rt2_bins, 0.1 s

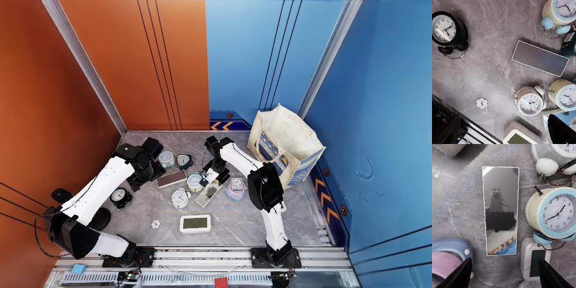R 323 -47 103, -11 20 -97, 61 79 9, 76. L 259 231 211, 20 17 -97, 64 -77 0, 94. Camera -120 -59 901, 65 0 -76, 0 -100 0

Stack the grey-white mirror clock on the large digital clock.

0 128 128 128 127 129 128 50 128 128 128 128 128 128 0
